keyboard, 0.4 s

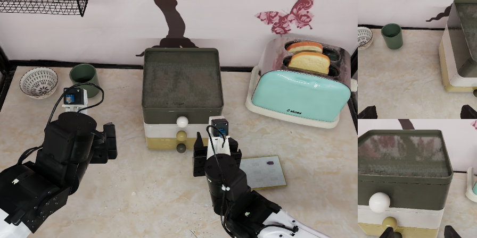R 82 664 375, -12 27 96, 99 2 12, 50. L -175 592 351, 0 55 83, 100 -1 1, 78. Camera 867, 1 84 54, 100 -2 0

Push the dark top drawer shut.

R> d3 s8
